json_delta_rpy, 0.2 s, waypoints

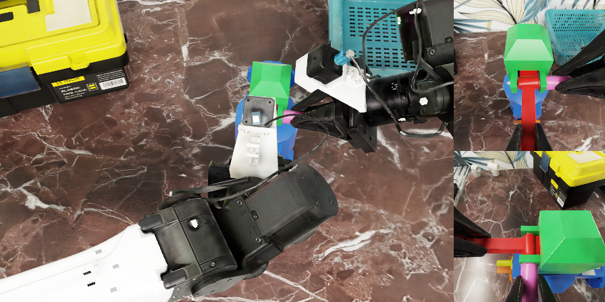R 336 -90 226, 10 84 -53, 99 -12 -1, 16. L 284 -37 226, 81 -16 -56, -15 -99 6, 13. Camera 7 -2 857, 41 1 -91, 0 -100 -1

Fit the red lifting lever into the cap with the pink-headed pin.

{"right": {"position": {"x": -1.1, "y": 3.7, "z": 5.6}, "rotation": {"roll": 1.2, "pitch": -0.8, "yaw": 0.5}, "grip": 0.13}, "left": {"position": {"x": -3.8, "y": 4.8, "z": 2.9}, "rotation": {"roll": -2.1, "pitch": 0.2, "yaw": -8.5}, "grip": 0.00}}
